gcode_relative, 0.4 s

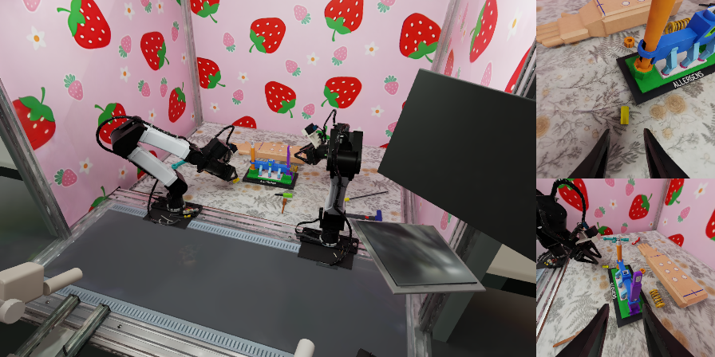R 275 -125 182, 24 91 -34, 97 -26 0, 45. L 212 157 58, 67 -25 -70, -35 -94 -1, 43. Camera -871 -350 872, 78 25 -58, 30 -95 0

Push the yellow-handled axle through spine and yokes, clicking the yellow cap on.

T1 G91 G1 X0.0 Y0.0 Z0.0 A0.0 B0.0 C0.0 S45.0
T2 G91 G1 X0.5 Y8.9 Z-6.1 A0.4 B0.4 C0.5 S43.6
